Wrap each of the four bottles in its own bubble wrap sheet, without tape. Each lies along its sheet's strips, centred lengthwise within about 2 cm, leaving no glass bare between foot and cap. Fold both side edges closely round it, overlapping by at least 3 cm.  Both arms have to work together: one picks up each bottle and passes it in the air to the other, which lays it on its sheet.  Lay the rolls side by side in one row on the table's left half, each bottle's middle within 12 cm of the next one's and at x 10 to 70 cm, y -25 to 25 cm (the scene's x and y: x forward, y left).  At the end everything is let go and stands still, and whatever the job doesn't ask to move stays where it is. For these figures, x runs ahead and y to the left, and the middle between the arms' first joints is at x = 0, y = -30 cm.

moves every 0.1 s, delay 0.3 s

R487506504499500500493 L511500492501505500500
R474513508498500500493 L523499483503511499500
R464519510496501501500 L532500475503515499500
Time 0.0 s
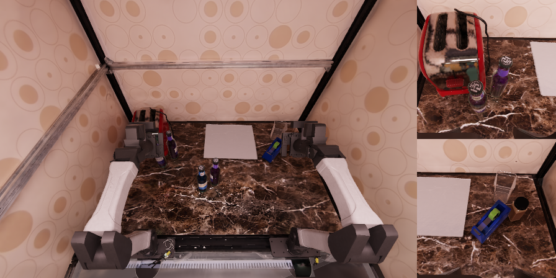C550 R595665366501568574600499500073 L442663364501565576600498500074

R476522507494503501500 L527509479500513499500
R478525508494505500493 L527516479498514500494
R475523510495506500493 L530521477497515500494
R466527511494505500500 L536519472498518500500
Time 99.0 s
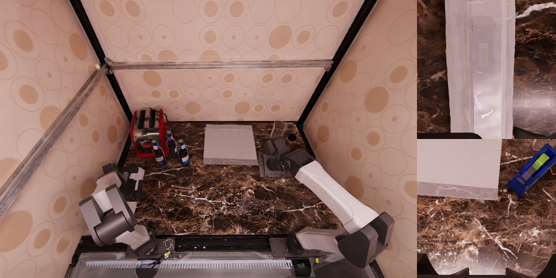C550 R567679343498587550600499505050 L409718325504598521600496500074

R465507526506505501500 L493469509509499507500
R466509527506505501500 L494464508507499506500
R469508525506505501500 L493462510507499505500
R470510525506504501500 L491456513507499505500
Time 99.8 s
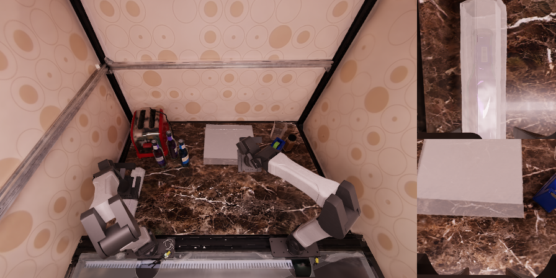C550 R547688356501583556600498501050 L409707325500597525600500500074

R471512523505503501500 L496485508504500504500
R480507516503503501500 L496486507504500503500
R483505514504503501500 L496486508505500503500
R483503515504502502500 L496486509505500504500
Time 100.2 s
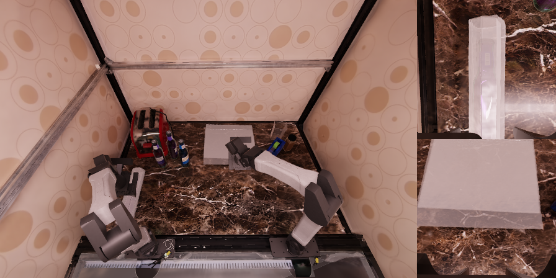C550 R538695363502581559600498500050 L408700326499596527600501501074

R482504515504502502500 L496488507504500503500
R485504512503502501500 L498492505503500502500
R486503511503502501500 L499497502
R487501510503501502500
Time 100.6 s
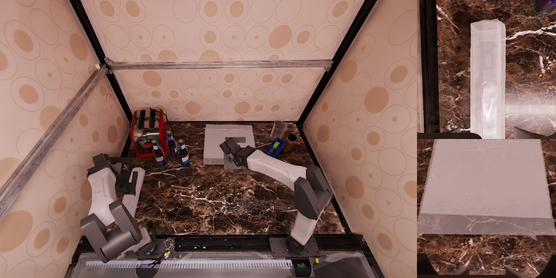C550 R534698367502580560600498499050 L408698327498596529600502501074

R487500510503501502500
R488501510503501501500
R487501510503501501500
R489501508502501501500
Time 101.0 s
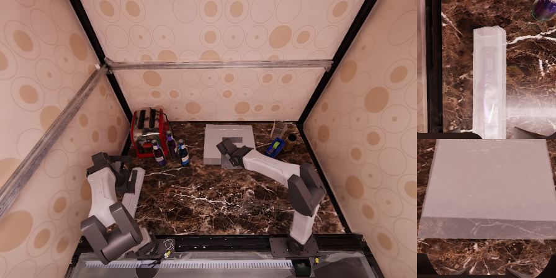C550 R531701369503579561600498499050 L407697328496595531600504501074

R491499507502501502500
R493498506502501502500
R493497505502501502500
R494498505
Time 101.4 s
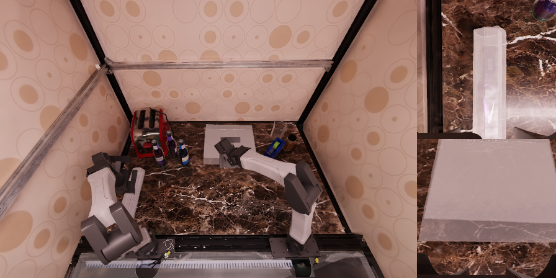C550 R529702370503579561600497499050 L407697328496595531600504501074

R494497505502501502500
R495498504
R497499502
R498500501
